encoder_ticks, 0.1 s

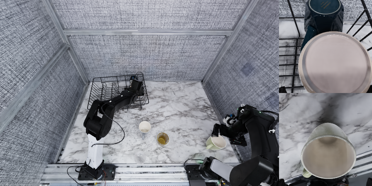R joints -34 70 58 -80 0 -11, 144 -400 148, -1 1 -100, -41 -91 0, 95. L joints -27 120 86 -8 -22 -22, 525 104 129, 79 2 -61, 6 -100 5, 95. Camera -61 65 795, 64 0 -77, 0 -100 0
1656,2840,2712,1139,2043,1928,95,1745,3409,3032,1951,1798,1795,95

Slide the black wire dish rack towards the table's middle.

1656,2840,2712,1139,2043,1928,95,1730,3369,3016,1915,1778,1778,95
